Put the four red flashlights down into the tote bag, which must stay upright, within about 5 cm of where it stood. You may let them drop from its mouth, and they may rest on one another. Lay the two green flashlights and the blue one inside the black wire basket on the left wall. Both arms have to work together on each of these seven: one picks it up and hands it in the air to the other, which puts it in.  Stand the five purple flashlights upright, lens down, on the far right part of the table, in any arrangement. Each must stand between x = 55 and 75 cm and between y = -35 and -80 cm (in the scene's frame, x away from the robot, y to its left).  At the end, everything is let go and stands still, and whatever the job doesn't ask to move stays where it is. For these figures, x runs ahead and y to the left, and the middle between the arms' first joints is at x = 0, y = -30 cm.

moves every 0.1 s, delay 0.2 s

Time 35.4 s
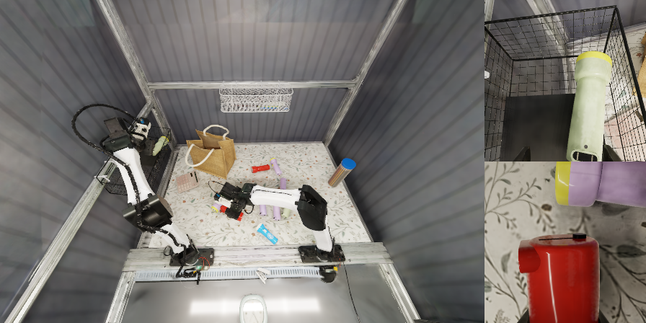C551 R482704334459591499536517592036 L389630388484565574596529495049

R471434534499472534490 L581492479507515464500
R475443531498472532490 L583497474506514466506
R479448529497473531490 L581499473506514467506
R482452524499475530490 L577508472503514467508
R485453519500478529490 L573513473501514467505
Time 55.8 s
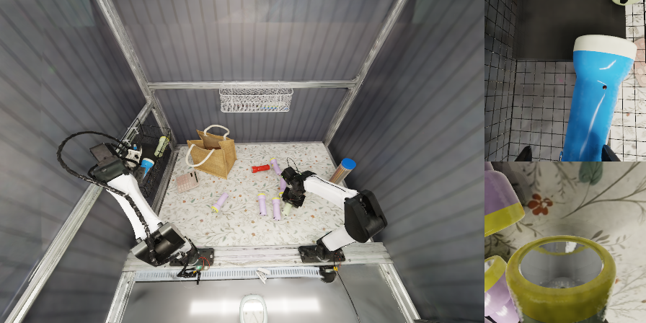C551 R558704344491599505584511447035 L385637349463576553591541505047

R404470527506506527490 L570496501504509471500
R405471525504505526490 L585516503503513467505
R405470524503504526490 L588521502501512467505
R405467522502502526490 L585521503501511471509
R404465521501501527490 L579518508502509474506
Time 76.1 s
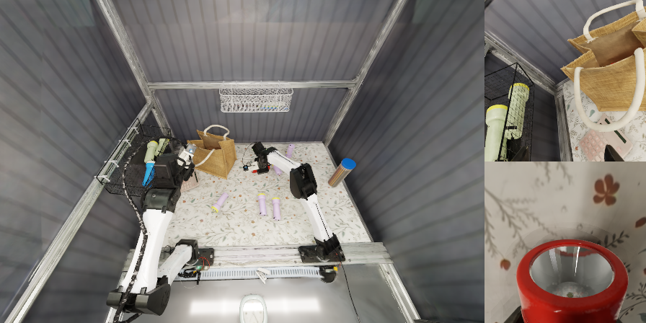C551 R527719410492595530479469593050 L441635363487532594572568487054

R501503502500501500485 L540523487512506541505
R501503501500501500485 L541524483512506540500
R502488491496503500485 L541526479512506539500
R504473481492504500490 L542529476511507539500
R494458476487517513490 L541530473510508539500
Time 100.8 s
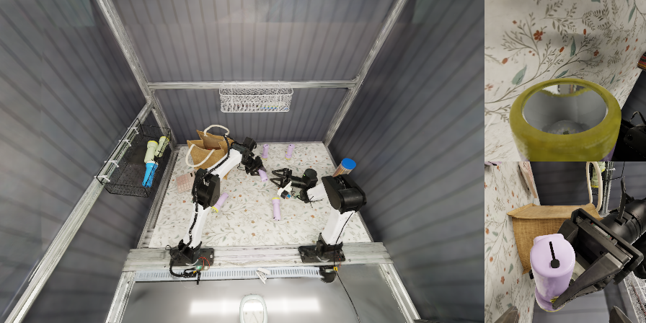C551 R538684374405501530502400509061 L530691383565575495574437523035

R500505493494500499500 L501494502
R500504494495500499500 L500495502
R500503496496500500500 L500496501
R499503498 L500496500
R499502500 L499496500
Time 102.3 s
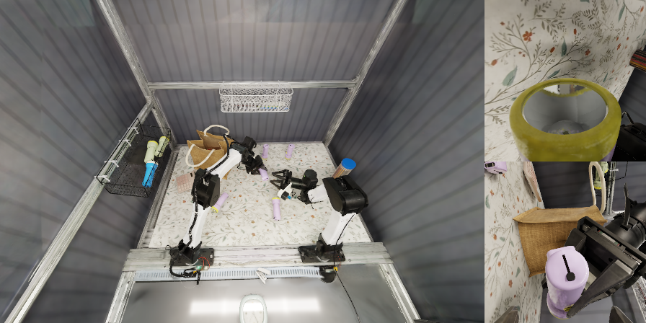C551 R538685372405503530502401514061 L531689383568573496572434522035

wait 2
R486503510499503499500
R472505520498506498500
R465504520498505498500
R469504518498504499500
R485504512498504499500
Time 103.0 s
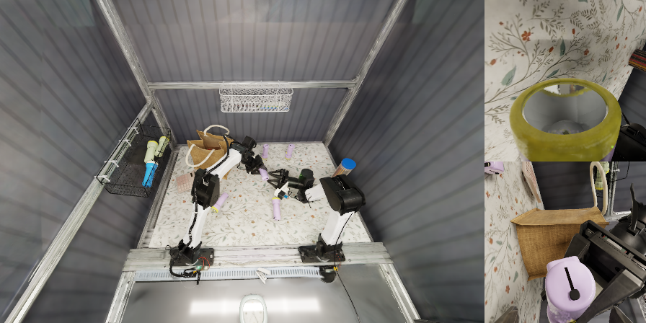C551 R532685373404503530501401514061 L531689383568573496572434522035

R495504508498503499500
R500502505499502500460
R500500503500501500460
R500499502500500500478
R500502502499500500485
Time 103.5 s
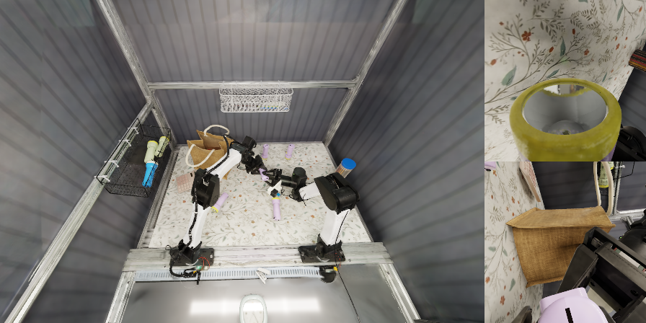C551 R526686376405503531501401514039 L531689383568573496572434522035

R500501501499500500485 L500498500500500499521
R500501501499500500485 L500498500500500499521
R500500501 L499498500500500499516
hold
L485491493498504501500
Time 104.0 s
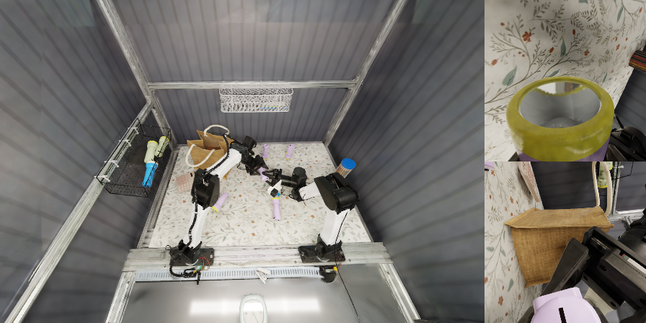C551 R526686376405503531501401514036 L530689384568573497572434522055

R500498501501499500490 L471483486496507502500
R514504505488505501490 L451485481501513512500
R529511510475511503490 L438492477507518521500
R545511513466514505490 L435507467511524527500
R557505515463515506490 L434520459511527530500
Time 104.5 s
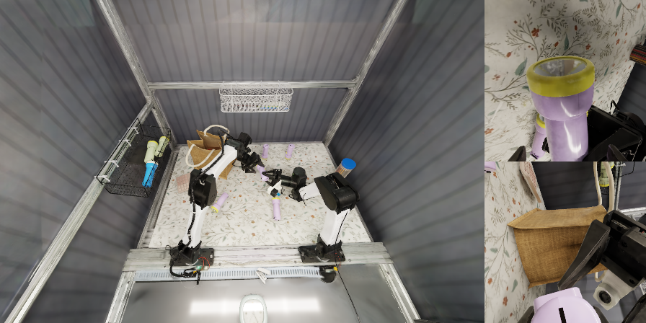C551 R528688376406506532502403524036 L520681383563577496577438514055

R562496520465515508490 L432530454509528531495
R562493522467515509490 L429535455508528531495
R560495528467515510490 L430536464510527530495
R560496533467516511490 L432535473513526528500
R562497541468521511490 L433534475513525528500
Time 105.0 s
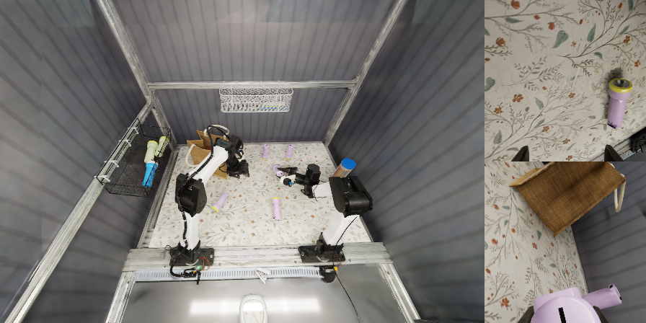C551 R554690388416517552521423560036 L497685368535594495592465480050

R565501545468526511490 L433533475512525528500
R562506548467527512490 L440531477509522525500
R561512549466528514490 L447530479507520523500
R557514549465529516490 L461530478500512516500
R554512550466530517490 L471530474494505509500
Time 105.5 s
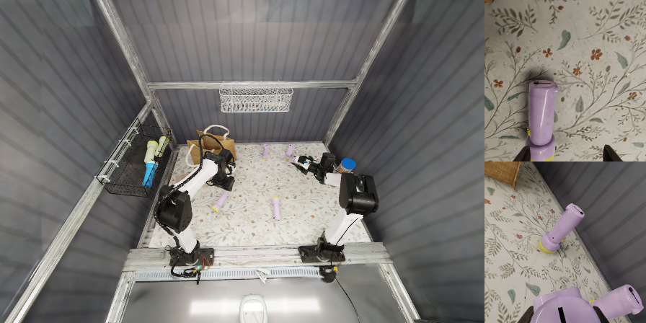C551 R579688408433528568551450570036 L475693356508600505588495453049

R549510550468531518490 L482523481493502505500
R545510551469532518490 L488517487494501504500
R533509545473529517490 L494512492496502503500
R522509539476527516490 L494511492496502503500
R511501529486518511490 L494511491495501504500
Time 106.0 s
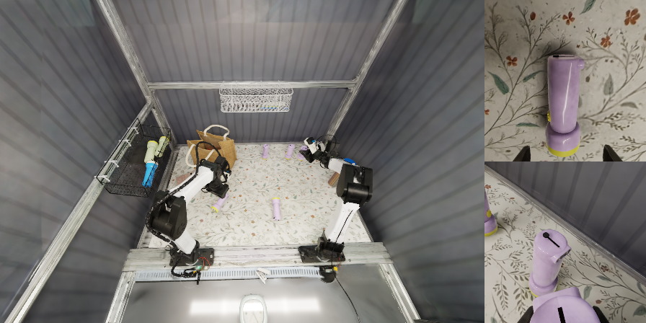C551 R596689429451541577579484559036 L469698352503600504587499450049

R504493524494510507490 L494512490495501504500
R500491515499504504490 L494511491495501504500
R500492509 L495508493496501503500
R501496503 L497505496497501502500
R501497503 L498504497
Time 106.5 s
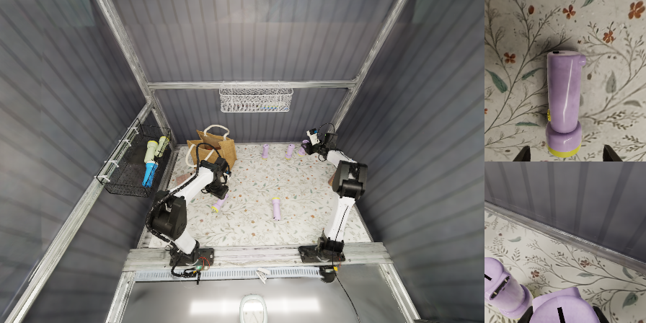C551 R601689439461547579590501544036 L468699351502600502586500450049

R501496503 L499504497
R501496503 L499503498
R500496502 L500502499
R500497502
R500498501
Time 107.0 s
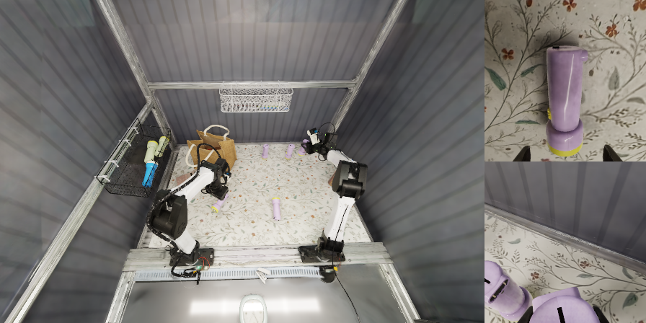C551 R601688440461547579590501544036 L467700350500600500586500449049

hold
hold
hold
R499506504503499498490 L501516506504502498500
R498513507506498498490 L501532512508504497500
R498522506505498498490 L500543510507504497500
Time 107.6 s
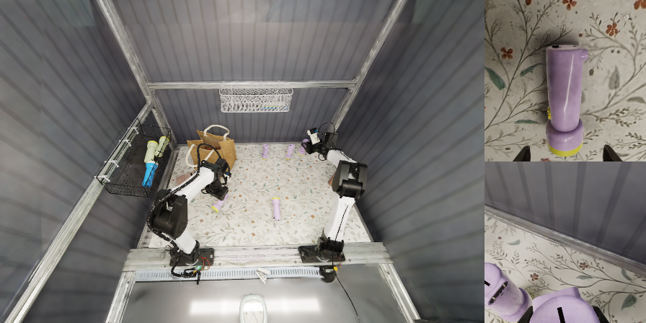C551 R601688440461547579590501544035 L467701350500600500586500449049

R496529502503498498490 L501543512506503497500
R496529498 L503533513505501497500
R496524496500498499490 L503526510504501498500
R496514497 L503514508504500498500
R496508497 L502506506503500498500
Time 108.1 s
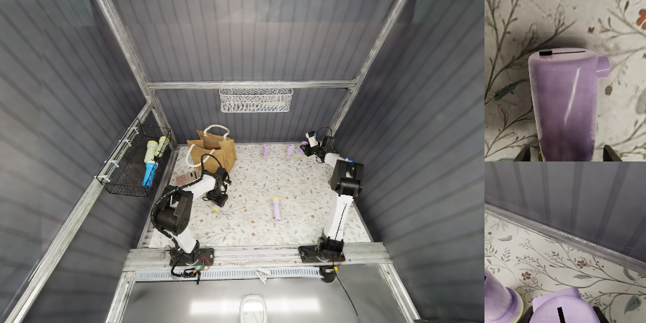C551 R601697442461545581590499544035 L466718348500600499584500446049

R497505496500498499523 L502501505502499499471
R497505495499499499523 L501500503501499499471
R498506494498499500517 L501500503501499499485
R498506493 L501500502501498499486
R501497479497497502500 L500485493497499500486
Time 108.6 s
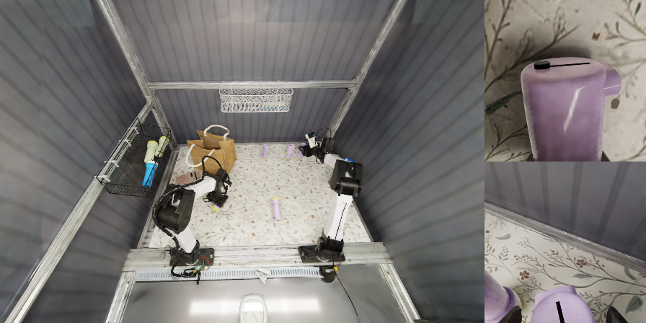C551 R601697442461544581590499544057 L466720349500600500584500446034

R504488465496495504500 L498469484493500500486
R495466453499495516500 L514455492494504490490
R489439450504498526500 L532445506499507478490
R467434447504497534500 L555448522503510470490
R447441447503494538500 L568455529504512468490
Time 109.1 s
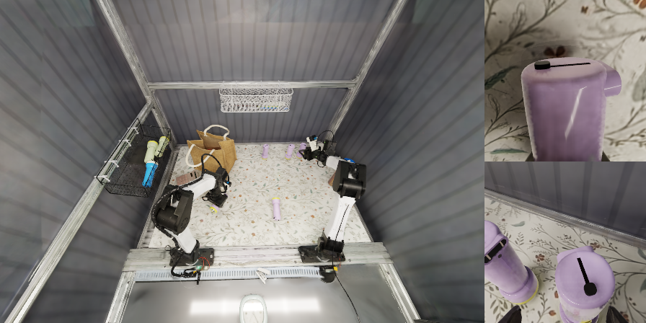C551 R601695431455543578589511545057 L468712347504600494583494444034

R437459446498491538500 L576462534504514468490
R431471445495488537500 L579468537504515469490
R432475446493488535500 L580469538505515469490
R435474446493488533500 L580466541507515468490
R436473447493488531500 L580463541508516467490
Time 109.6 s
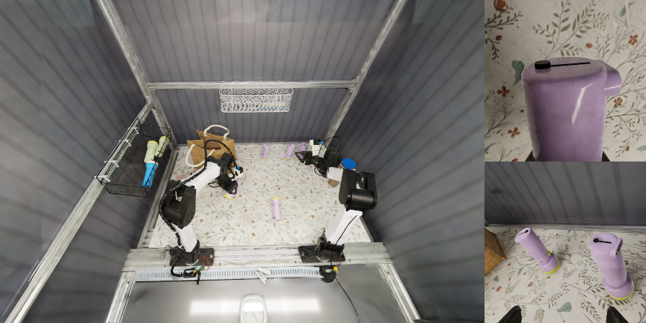C551 R579683411435522573572550548057 L492700361535594495568471432034

R436475448492488530500 L579462540508516467490
R439481452491490528500 L570466533508516469490
R443485457490492526500 L561468527507515471490
R451489465491495522500 L543476520505511479490
R459492472492497518500 L529481518503506485490
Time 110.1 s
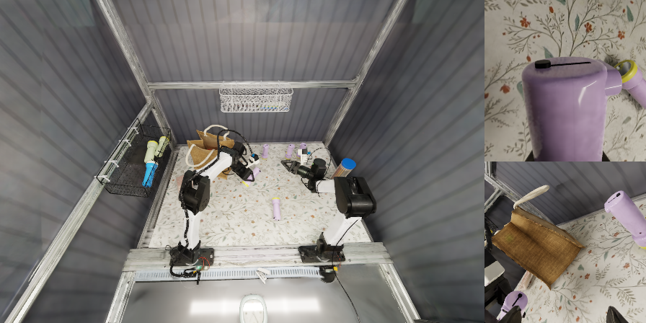C551 R555681393421508560544576548057 L515693375559581494547459422034

R467499477495498509500 L519484511502503489490
R472508480496498502500 L513484505501503491490
R484510487 L511485502501502492490
R495509493498502499500 L510485503502502493490
R503508497498503499500 L510486503502502493490
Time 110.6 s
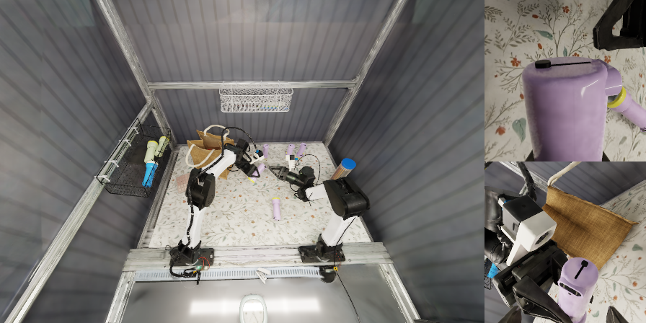C551 R535679382414500550526585545057 L522692379566575491540456420034

R504508497499503499500 L510486503502502493490
R505508497499503499500 L509487503502502494490
R505508497499503499500 L507491502502501495490
R504506498 L504496502501501497490
R502502500 L502499501
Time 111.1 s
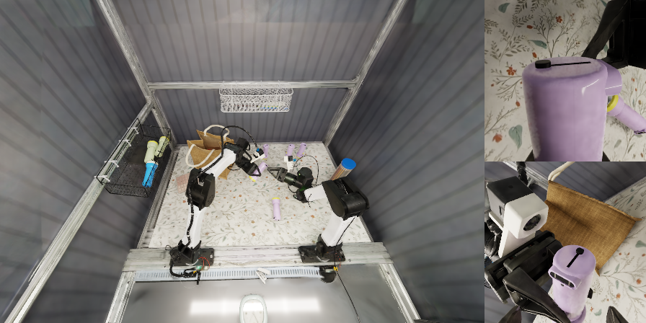C551 R535680381414500551527586544057 L523689380569572491537455419034

hold
hold
hold
hold
hold
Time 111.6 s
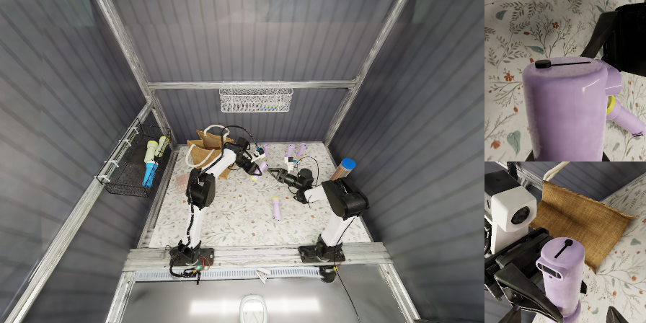C551 R536681381415501553528586543057 L524688380571570491535454418034

hold
hold
hold
R492504508499501496500
R484508517499501493500 L500501500
R478505522499501493500
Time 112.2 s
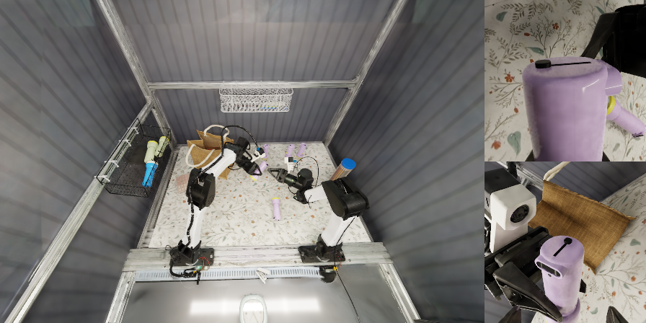C551 R536681381415501553529585544057 L524688380571570491535454418034

R474503523500501495500
R478505517498501497500
R482506514497501499500
R489504510
R494502507498500500500
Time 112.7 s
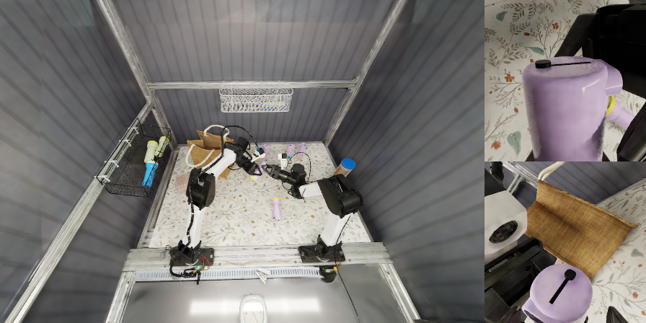C551 R527682387415505553533583545057 L524688380571570491535454418034

R496499504499499501463
R496498503499499501463
R497500504498499501480
R497500504498499501484 L500498498
R497499504498499501484 L499498498499500500522
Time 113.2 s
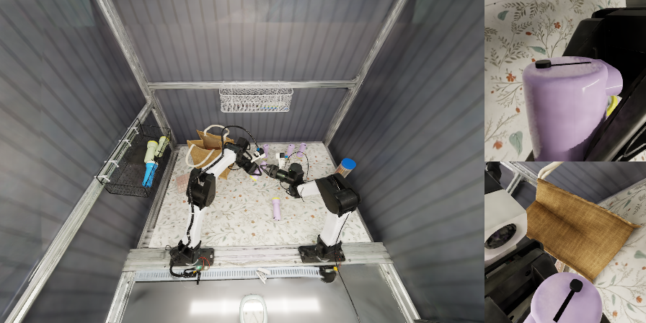C551 R526681388415504553532583546037 L524689381570571491535455418034

R497498503498499501484 L499497498499500500522
R497498503 L498497498499500500516
R498496503 L498498498
R498495503 L487489496499502499500
R498494503499498502490 L476479495499503499500
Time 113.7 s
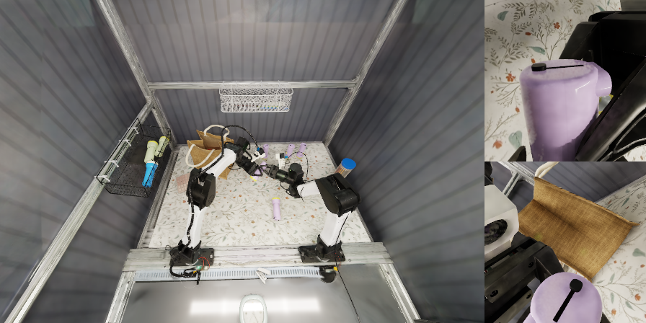C551 R526682388415505553533583545037 L524688381570571491535455418055

R510505513502505491490 L462474505510499504500
R522517524505513479490 L449472518522493509500
R533518537509517470490 L440475510527490513500
R542511547513520465490 L437478501528489514500
R546499557516520464490 L437485493526489514500
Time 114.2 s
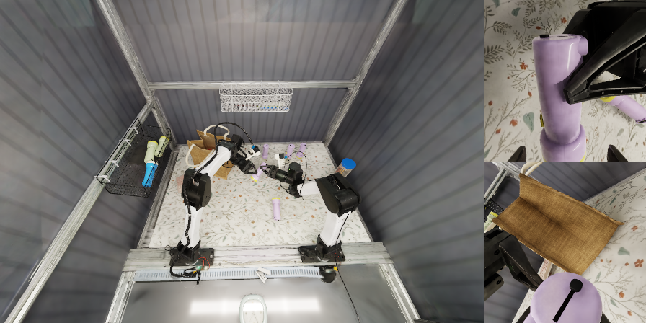C551 R529689392420517558547577542037 L512682382567574500540465415055

R547495561517519464490 L437492492524488514500
R547495563516519465490 L443497492521488513500
R548501564514519465490 L448498493519489512500
R548509562511520466490 L463499490513491508500
R547510560510520467490 L473501485507492505500
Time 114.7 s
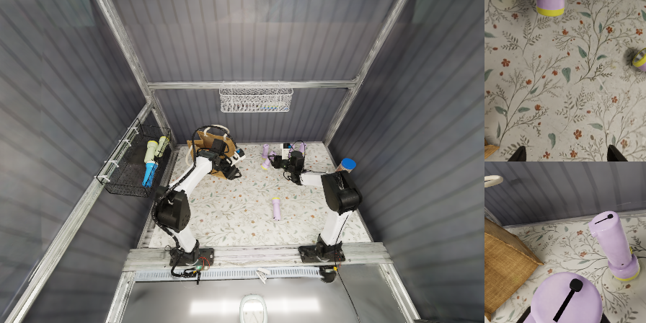C551 R544686413444528578579545540037 L492678374556579524552489415055

R542505553510518470490 L484502490504494503500
R537500547511516473490 L489502496503495503500
R522494535510511482490 L491501502503496502500
R509489526509507490490 L492502503502496502500
R503488516507504496490 L492502502502496502500
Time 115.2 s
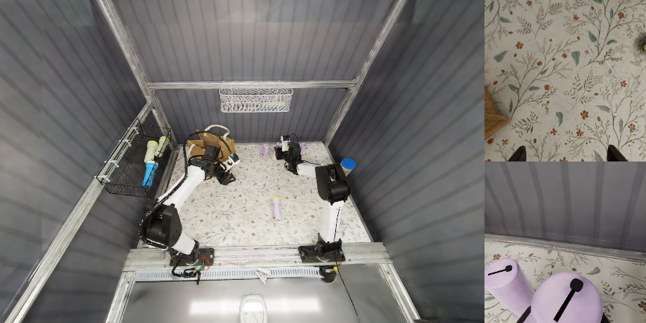C551 R559690436475532592597506524037 L486678369551580532555497417055

R501487510506502499490 L492502502502496502500
R502487507505501500490 L493501502502497502500
R501488507505501500490 L495499502502498501500
R500488507505501500490 L497498502
R500488506505501501490
